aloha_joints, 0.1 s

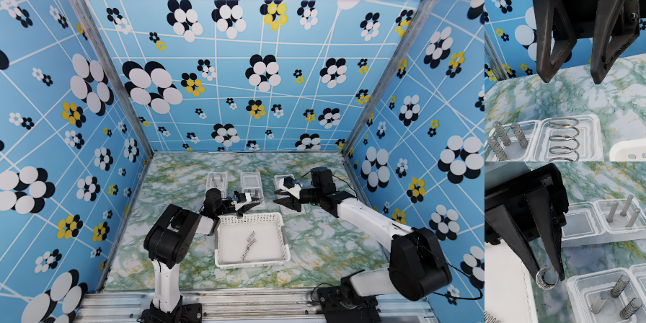R joints 13 82 51 -9 -50 -39, 328 -101 194, 31 85 -42, 95 -30 9, 34. L joints -27 115 48 65 57 18, 336 -24 155, 11 -99 -3, -96 -9 -28, 15. Camera -74 84 878, 66 -7 -75, -10 -99 1
[-0.474, 2.012, 0.840, 1.140, 0.988, 0.320, 0.16, 0.229, 1.437, 0.884, -0.159, -0.869, -0.687, 0.37]

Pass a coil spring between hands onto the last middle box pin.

[-0.462, 2.043, 0.842, 1.296, 0.938, 0.238, 0.00, 0.259, 1.469, 0.899, -0.123, -0.852, -0.652, 0.38]
